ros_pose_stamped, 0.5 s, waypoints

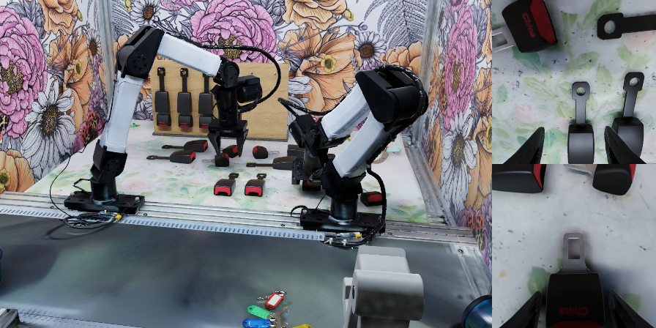R 197 -222 17, 61 5 -79, 9 -100 0, 67. L 240 22 84, 8 -1 -100, -5 -100 1, 59. Camera -1079 -254 595, 91 16 -38, 17 -99 0
right_pose: {position: {x: 0.1968, y: -0.2223, z: 0.0171}, orientation: {x: -0.946, y: -0.042, z: -0.322, w: 0.012}}
right_gripper: {position: 0.0673}
left_pose: {position: {x: 0.2402, y: 0.0219, z: 0.0842}, orientation: {x: 0.999, y: -0.026, z: 0.040, w: 0.004}}
left_gripper: {position: 0.0592}

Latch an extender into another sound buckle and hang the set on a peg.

right_pose: {position: {x: 0.1977, y: -0.2220, z: 0.0181}, orientation: {x: -0.945, y: -0.040, z: -0.325, w: 0.013}}
right_gripper: {position: 0.0684}
left_pose: {position: {x: 0.1720, y: 0.0134, z: 0.0670}, orientation: {x: 0.993, y: -0.013, z: -0.115, w: 0.001}}
left_gripper: {position: 0.0602}
